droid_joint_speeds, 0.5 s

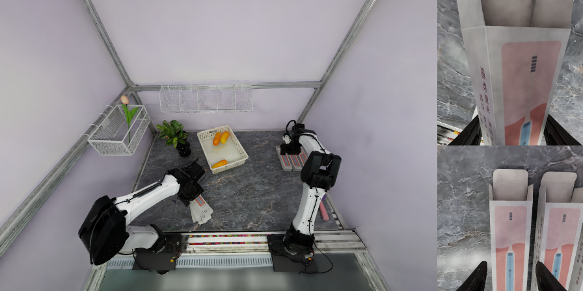R joints -13 132 114 -59 -1 -15, 490 -418 59, 23 -3 -97, 1 -100 3, 56. L joints -36 82 52 -55 0 -79, 195 156 72, 4 -7 -100, 67 -74 8, 61. Camera -47 22 791, 64 1 -77, 1 -100 0

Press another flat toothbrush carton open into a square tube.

[0.00, 0.02, 0.02, -0.02, 0.00, 0.00, 0.39, 0.00, 0.01, 0.00, 0.00, 0.00, 0.01, 0.41]
